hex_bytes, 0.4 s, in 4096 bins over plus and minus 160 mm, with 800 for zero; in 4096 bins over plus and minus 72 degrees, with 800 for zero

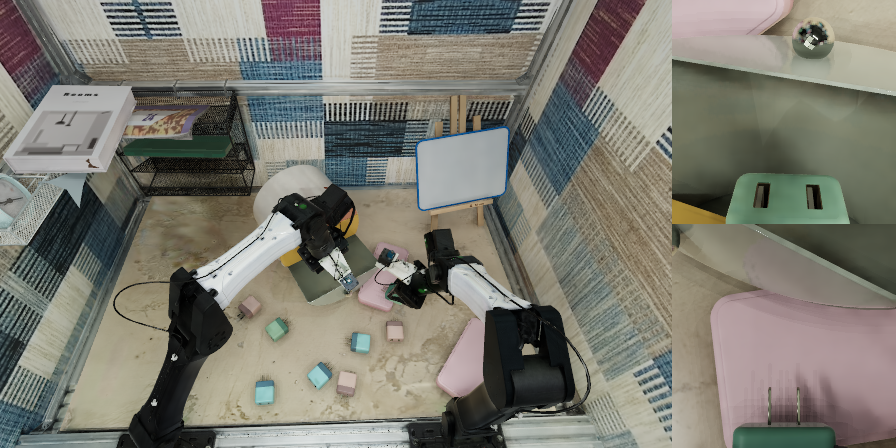R 151 813 443, -49 83 27, 50 1 86, 40. L -12 738 481, 20 95 22, -80 29 -53, 41. Camera 889, 0 78 63, 100 0 0

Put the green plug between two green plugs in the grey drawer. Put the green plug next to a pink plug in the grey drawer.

7FD7FB8048057FE802C777FF8169947C081C80CC76
